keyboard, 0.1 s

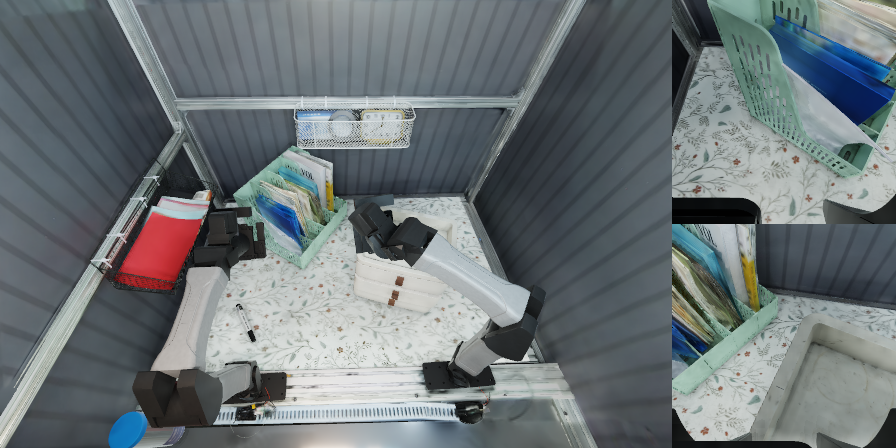R 94 619 422, -7 64 76, 99 -6 15, 55. L -267 675 429, -2 68 73, 100 -2 5, 74. Camera 899, -1 79 62, 100 1 0

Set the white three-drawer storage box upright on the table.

R> a10 f2 w5 i2 e6
